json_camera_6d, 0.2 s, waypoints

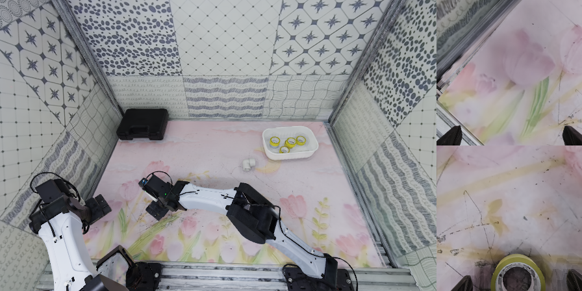R -234 229 832, -46 30 84, 52 -67 53, 77. L -427 239 689, -25 34 91, 75 -53 40, 93. Camera 805, -3 -63 -77
{"right": {"position": [-0.234, 0.229, 0.832], "rotation": [-0.719, -0.678, -0.152, 0.522, -0.672, 0.526], "gripper": 0.077}, "left": {"position": [-0.427, 0.239, 0.689], "rotation": [-0.614, -0.780, 0.124, 0.749, -0.525, 0.404], "gripper": 0.093}}

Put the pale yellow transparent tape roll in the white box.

{"right": {"position": [-0.232, 0.232, 0.834], "rotation": [-0.724, -0.674, -0.145, 0.523, -0.674, 0.523], "gripper": 0.078}, "left": {"position": [-0.427, 0.239, 0.689], "rotation": [-0.614, -0.779, 0.126, 0.750, -0.525, 0.403], "gripper": 0.093}}
